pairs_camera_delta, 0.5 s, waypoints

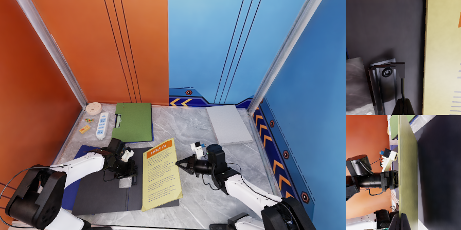R 27 222 734, -90 2 44, 35 64 68, 2. L -188 295 811, 51 54 67, 86 -39 -33, 4. Camera 835, 1 -65 -76

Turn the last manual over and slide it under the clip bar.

R: position x=+36 y=+27 z=+49 rotation rx=+3.8 ry=+1.8 rz=-0.6 grip=-2 | L: position x=+0 y=+1 z=-2 rotation rx=+0.6 ry=+0.8 rz=-0.7 grip=-4
